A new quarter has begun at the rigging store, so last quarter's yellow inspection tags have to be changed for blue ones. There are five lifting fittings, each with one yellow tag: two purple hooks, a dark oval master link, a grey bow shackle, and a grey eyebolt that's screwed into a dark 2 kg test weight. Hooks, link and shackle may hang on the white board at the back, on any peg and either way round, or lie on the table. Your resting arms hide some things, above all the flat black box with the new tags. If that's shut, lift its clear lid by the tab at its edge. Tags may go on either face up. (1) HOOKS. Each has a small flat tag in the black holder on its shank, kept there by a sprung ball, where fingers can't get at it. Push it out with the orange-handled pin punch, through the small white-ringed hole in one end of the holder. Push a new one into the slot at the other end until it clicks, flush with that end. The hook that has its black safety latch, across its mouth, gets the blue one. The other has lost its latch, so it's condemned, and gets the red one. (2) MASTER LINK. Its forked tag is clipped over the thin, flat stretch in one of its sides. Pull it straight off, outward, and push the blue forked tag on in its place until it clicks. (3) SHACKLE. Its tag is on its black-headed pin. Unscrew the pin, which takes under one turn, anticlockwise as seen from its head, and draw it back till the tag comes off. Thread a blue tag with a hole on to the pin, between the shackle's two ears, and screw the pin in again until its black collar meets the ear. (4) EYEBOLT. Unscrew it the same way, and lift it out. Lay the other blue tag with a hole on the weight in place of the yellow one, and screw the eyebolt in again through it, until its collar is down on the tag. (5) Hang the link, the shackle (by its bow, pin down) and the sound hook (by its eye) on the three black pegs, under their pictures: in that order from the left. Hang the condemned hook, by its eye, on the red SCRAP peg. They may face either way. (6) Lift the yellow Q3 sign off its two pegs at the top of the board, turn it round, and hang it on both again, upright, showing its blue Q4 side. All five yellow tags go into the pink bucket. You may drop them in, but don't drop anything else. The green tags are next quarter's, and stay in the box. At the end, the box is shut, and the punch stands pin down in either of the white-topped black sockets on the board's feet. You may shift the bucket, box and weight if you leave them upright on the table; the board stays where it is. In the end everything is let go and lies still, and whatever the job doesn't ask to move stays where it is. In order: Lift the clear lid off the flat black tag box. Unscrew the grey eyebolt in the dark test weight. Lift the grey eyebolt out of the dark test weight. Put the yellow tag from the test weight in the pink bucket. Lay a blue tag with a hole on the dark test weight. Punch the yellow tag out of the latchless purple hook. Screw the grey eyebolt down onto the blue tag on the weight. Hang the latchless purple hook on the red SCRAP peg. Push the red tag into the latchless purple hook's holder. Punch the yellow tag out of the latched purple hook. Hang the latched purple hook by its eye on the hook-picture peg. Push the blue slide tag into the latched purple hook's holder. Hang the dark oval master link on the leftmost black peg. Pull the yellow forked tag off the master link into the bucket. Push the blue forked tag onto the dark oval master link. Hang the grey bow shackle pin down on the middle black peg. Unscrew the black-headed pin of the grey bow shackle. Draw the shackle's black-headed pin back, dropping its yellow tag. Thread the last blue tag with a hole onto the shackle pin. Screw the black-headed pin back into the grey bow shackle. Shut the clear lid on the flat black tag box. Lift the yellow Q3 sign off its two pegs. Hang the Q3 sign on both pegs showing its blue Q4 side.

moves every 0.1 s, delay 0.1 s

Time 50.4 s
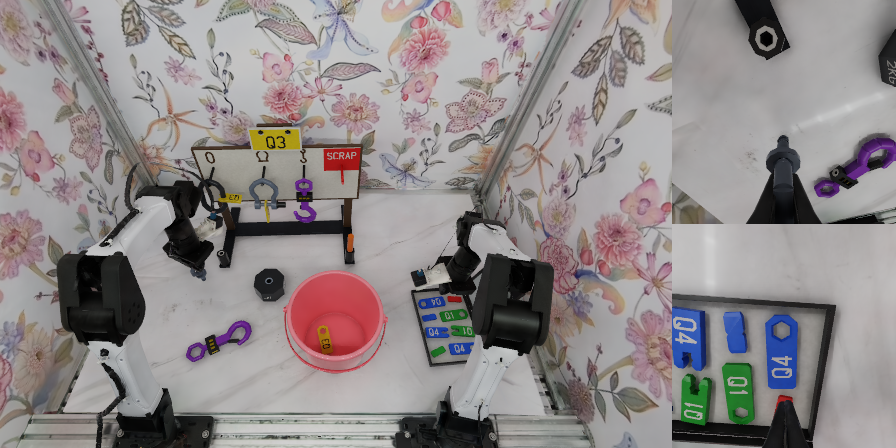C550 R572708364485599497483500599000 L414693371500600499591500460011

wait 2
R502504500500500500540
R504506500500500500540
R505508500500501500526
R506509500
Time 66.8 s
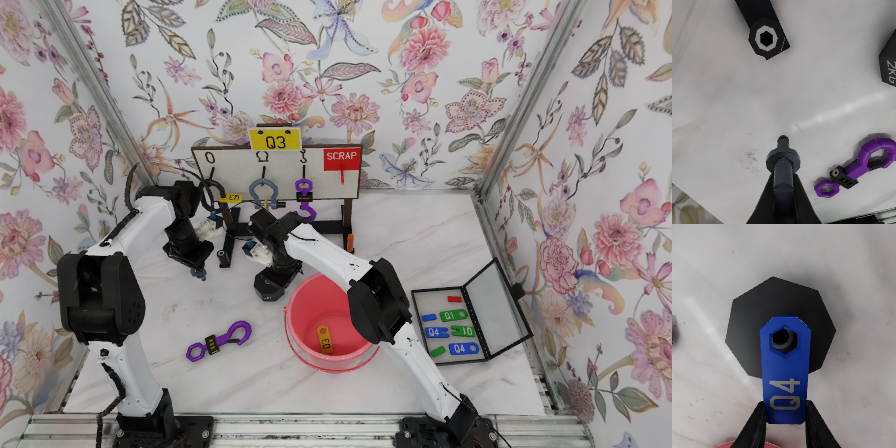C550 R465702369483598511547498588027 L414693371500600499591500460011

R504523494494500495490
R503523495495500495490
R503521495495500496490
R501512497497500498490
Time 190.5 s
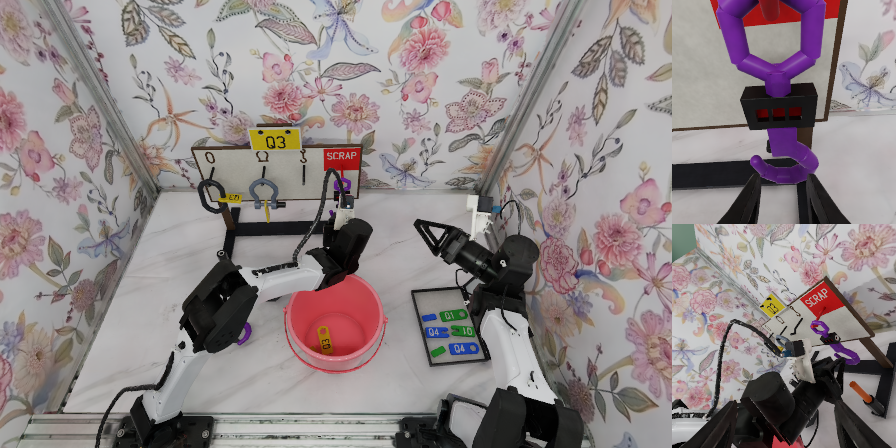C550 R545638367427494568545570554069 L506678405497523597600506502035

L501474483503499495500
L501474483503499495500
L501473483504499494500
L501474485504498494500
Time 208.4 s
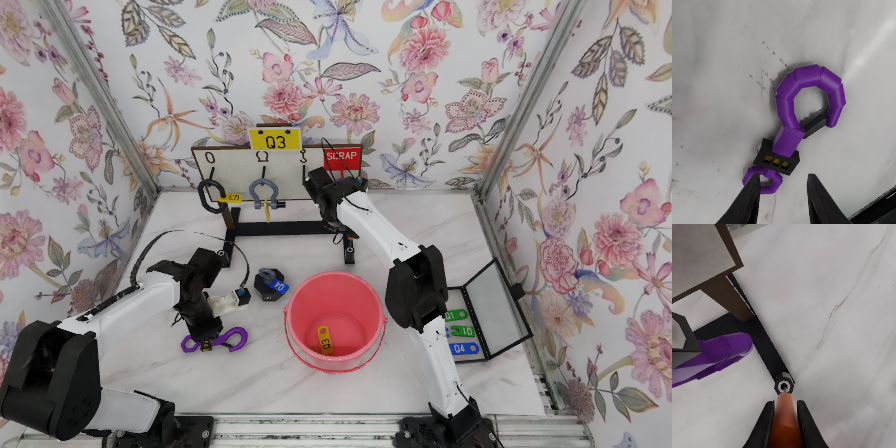C550 R514682401527584547588497453017 L426706334501600501560500420036

L500501499499469500500
L500501499499469500500
L500501499499469500500
L500501499499469500500
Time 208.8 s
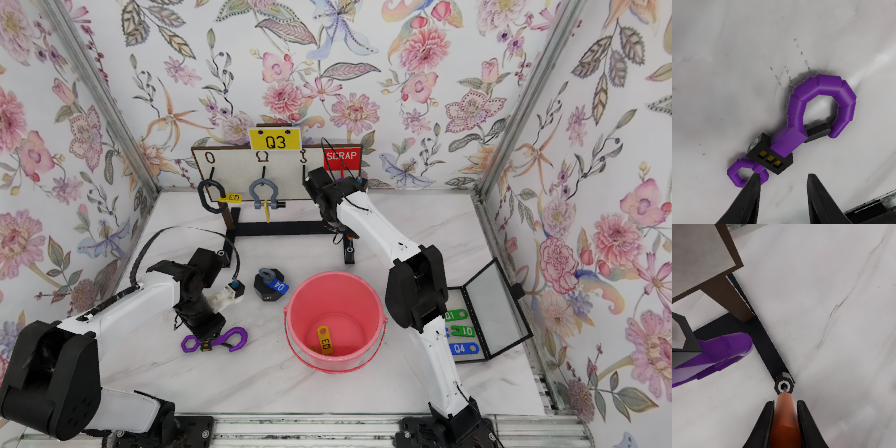C550 R514682401527584547588497453017 L427706334501600501580499440036

L501501500499469500500
L501501500499469500500
L501501500499469500500
L501501499499469500500
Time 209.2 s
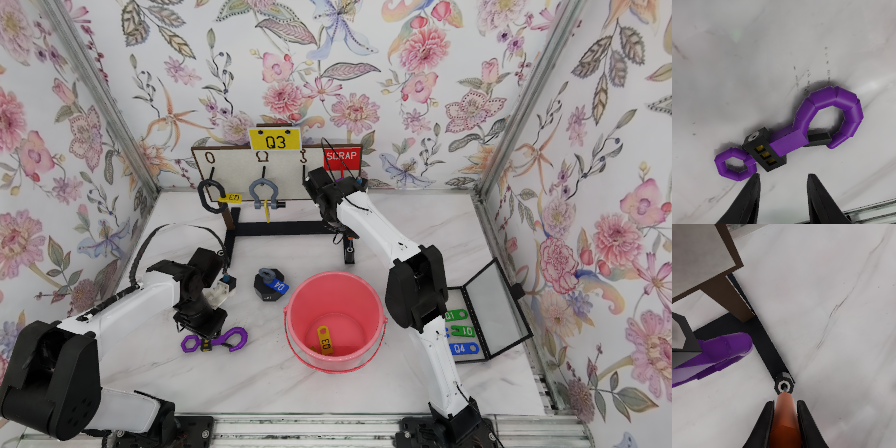C550 R514682401527584547588497453017 L427706334501600501594499465036

L500501499499469500500
L501501499499469500500
L502501499499469500500
L502501499499469500500
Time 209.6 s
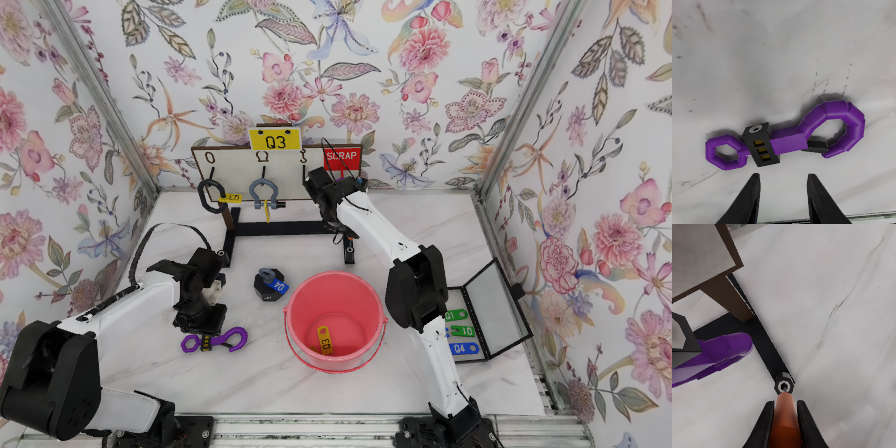C550 R514682401527584547588497453017 L427706334501600501600499493036

L502501500499469500500
L501501500499469500500
L501501499499469500500
L501502499499470500500
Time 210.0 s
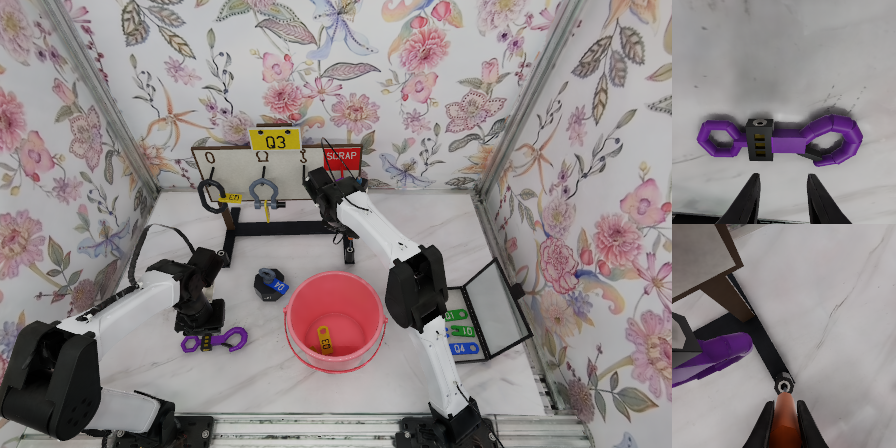C550 R514682401527584547588497453017 L427706334501600501598499522036

L501502498499470500500
L501502498499469500500
L501502498499469500500
L501501499499469500500
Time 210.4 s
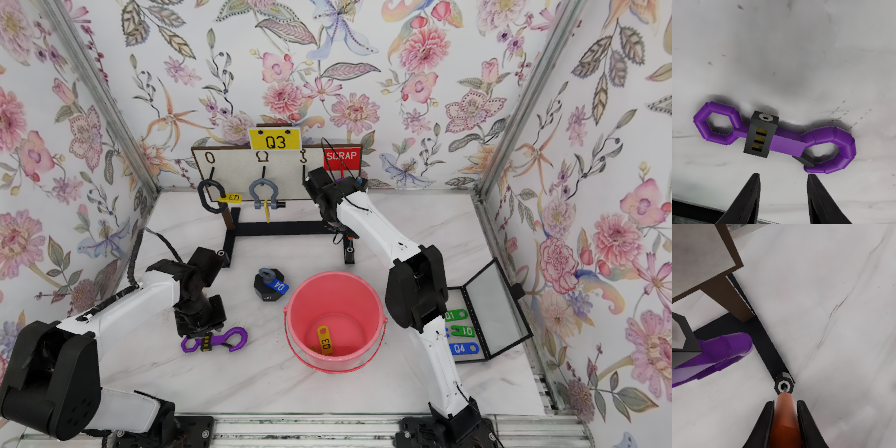C550 R514682401527584547588497453017 L428706335500600501587499549036

L501501499499469500500
L501501498499469500500
L501501498499469500500
L501501498498469500500
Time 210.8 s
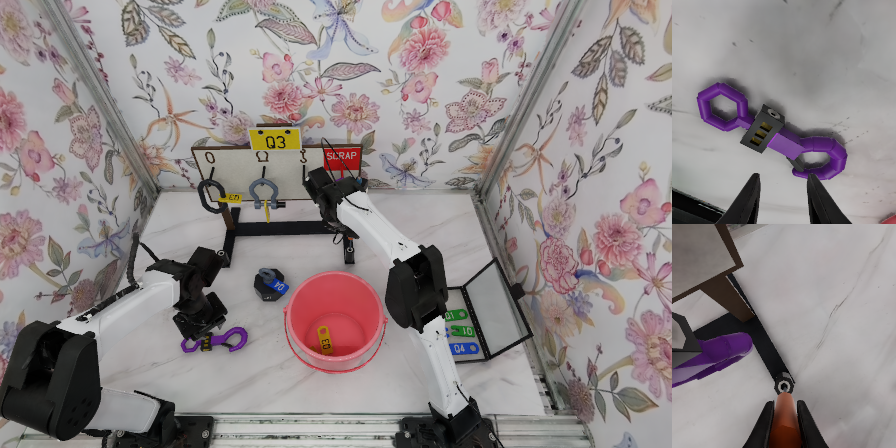C550 R514682401527584547588497453017 L428706335500600501570499571036

L501501498499469500500
L501501498498469500500
L501502497498469500500
L500502497498470500500
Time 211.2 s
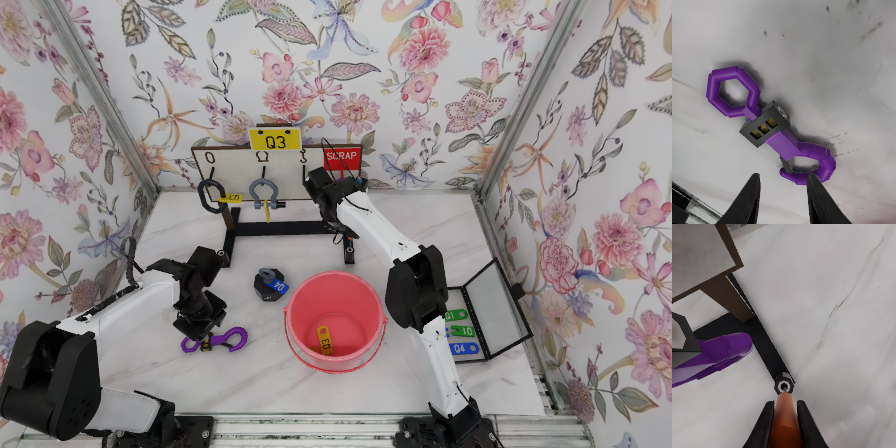C550 R514682401527584547588497453017 L428705336500600502547499588036

L500502497498470500500
L501502497498469500500
L501502497498469500500
L501502497498469500500
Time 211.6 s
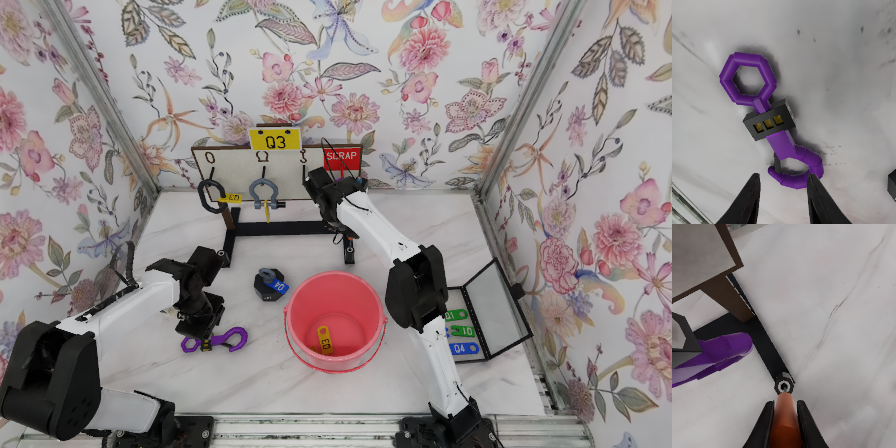C550 R514682401527584547588497453017 L427705336500600501521499598036

L501502497498469500500
L501502497498473500500
L501502497498478500500
L500502497498485500500
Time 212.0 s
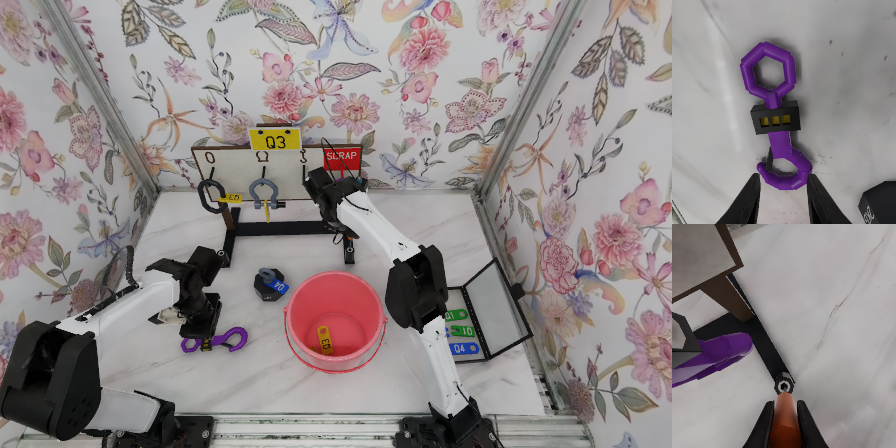C550 R514682401527584547588497453017 L427705336500600501495499600036

L501502497498491500500
L501502497498495500500
L501502497498497500500
L501502497
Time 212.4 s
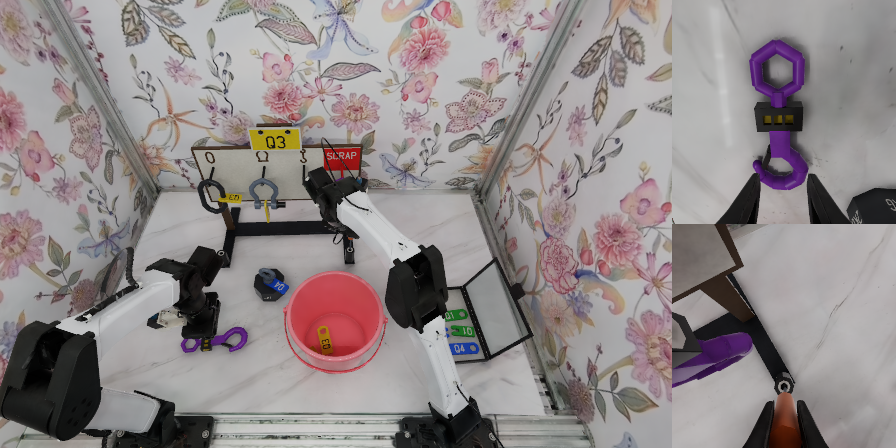C550 R514682401527584547588497453017 L427705336500600501489499599036

L501502497
L501502497
L500502497
L499502497
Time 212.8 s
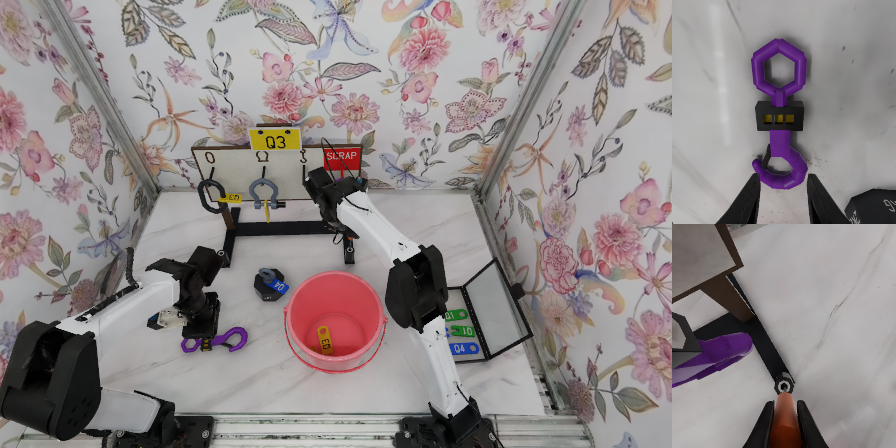C550 R514682401527584547588497453017 L427705336500600501487499599036

L499502498
L500501498
hold
hold
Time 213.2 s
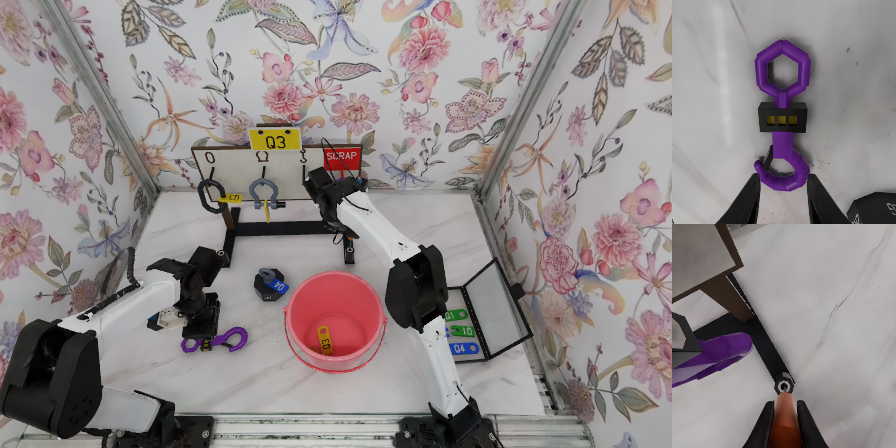C550 R514682401527584547588497453017 L427706336500600499487500599036

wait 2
L499507500
L498514500501500499500
L497521500
L498526499502501499500
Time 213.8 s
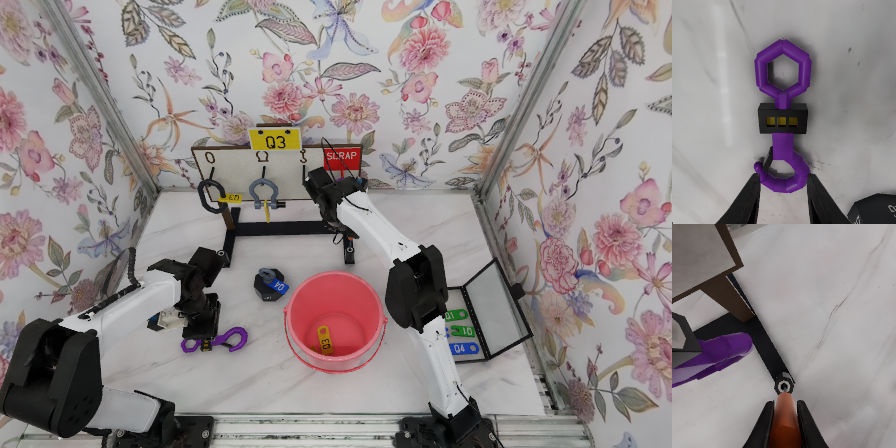C550 R514682401527584547588497453017 L427708335500600499487501599036

L498520502
L499512504503501499500
L499508505503501499500
L498510503
